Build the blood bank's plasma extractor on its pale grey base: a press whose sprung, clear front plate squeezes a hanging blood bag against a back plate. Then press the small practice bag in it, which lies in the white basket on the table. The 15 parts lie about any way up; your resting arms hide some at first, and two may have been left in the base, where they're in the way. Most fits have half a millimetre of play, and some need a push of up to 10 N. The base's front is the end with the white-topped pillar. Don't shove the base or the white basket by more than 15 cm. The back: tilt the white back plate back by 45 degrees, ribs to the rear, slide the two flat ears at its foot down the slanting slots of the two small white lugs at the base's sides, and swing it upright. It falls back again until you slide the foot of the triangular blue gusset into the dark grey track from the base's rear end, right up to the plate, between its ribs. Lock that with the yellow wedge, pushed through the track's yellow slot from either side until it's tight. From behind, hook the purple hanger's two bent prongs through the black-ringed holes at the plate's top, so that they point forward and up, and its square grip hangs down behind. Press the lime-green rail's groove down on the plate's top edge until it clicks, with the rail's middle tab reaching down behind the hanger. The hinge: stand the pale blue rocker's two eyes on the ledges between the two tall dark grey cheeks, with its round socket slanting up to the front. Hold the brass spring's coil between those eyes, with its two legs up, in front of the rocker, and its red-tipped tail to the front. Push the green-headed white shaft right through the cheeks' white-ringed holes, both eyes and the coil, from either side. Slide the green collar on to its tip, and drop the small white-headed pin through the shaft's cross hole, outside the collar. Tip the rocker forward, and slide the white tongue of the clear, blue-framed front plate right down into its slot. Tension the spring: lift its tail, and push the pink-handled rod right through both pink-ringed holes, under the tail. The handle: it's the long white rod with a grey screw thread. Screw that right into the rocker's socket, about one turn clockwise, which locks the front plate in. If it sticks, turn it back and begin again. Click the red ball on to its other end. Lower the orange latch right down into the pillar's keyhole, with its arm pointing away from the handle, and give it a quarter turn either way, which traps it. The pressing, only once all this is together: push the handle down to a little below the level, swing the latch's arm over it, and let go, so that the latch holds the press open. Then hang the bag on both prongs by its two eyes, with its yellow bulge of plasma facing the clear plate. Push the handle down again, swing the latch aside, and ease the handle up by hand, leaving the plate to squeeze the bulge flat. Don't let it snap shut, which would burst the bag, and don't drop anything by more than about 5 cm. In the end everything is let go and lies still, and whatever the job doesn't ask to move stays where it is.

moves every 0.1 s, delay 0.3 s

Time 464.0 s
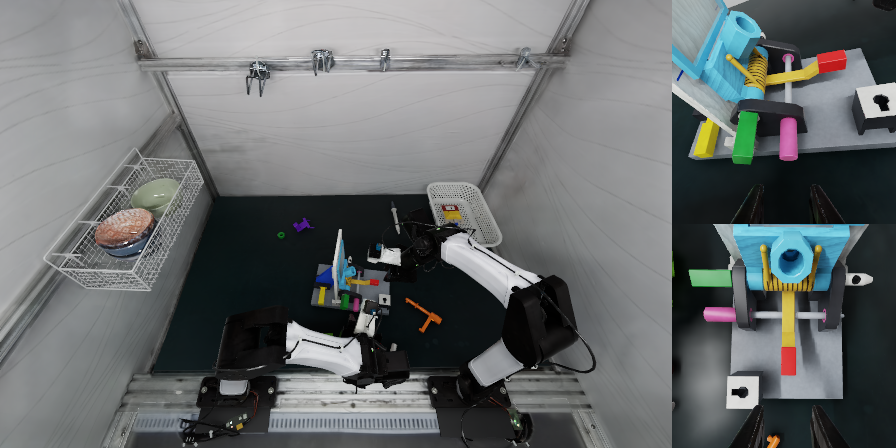C549 R535682356452587508515499599028 L512694328499552586596525486037

L437450500503487512500
L429450508504485514500
L424456516503484515500
L421460520502482515500
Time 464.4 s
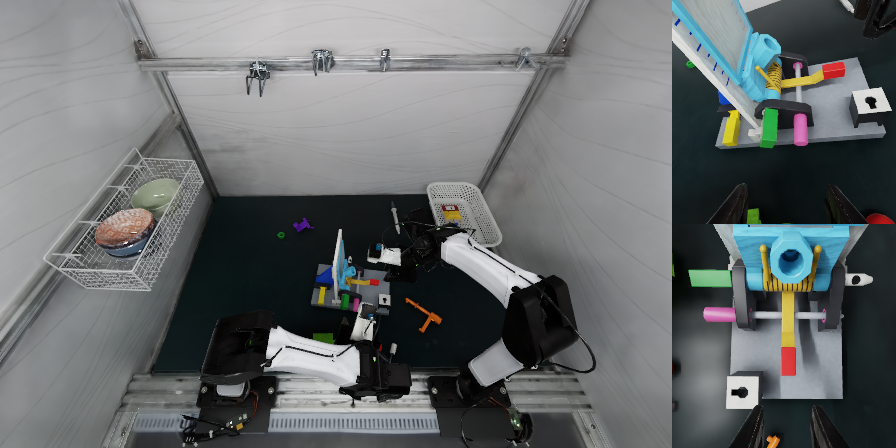C549 R535682356452587508515499599028 L507682322498551586596525488052

L419470525498479512500
L418481527495476509500
L416498524488475510500
L418512517481475512500
